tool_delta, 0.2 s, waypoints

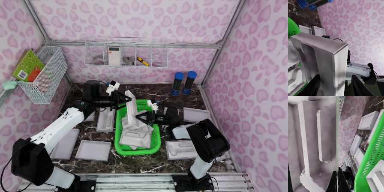R -26 661 404, -99 -4 10, -1 97 25, 1. L -76 567 437, 95 24 19, 28 -94 -21, 53. Camera 876, 1 77 64, 100 -1 0

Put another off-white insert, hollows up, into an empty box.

R500500500500500500499 L499498500501500499501
